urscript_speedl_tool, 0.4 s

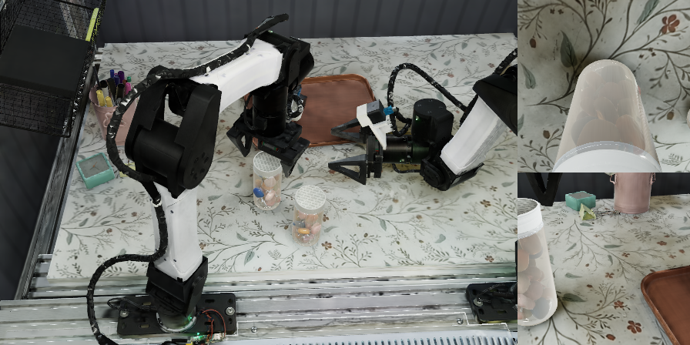R 153 774 709, -99 10 13, 14 1 99, 87. L 15 740 647, -2 100 -2, 85 1 -53, 88. Camera 861, 0 77 64, 100 0 0

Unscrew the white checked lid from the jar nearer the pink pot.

speedl(in_tool([0.000, 0.001, 0.000, 0.00, 0.00, 0.00]), a=5) # right
rq_move(18) # right
speedl(in_tool([0.002, 0.003, -0.003, -0.01, 0.01, 0.02]), a=5) # left
rq_move(16) # left
